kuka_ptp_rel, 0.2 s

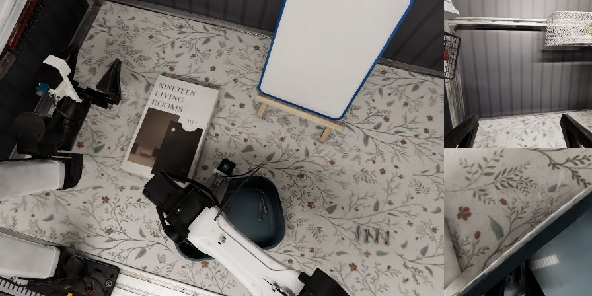R joints 64 122 89 -51 22 79, 236 47 24, 36 -8 -93, -27 -96 -2, 20. L joints 12 97 27 86 20 -3, 421 338 229, 96 -13 26, -13 -99 -2, 90. Camera 136 -5 750, 31 8 -95, 27 -96 0

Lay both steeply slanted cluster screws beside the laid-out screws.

R: PTP_REL {A1 -0.01, A2 -0.32, A3 -0.71, A4 0.45, A5 0.00, A6 -0.01}
R: GRIP(19.5)
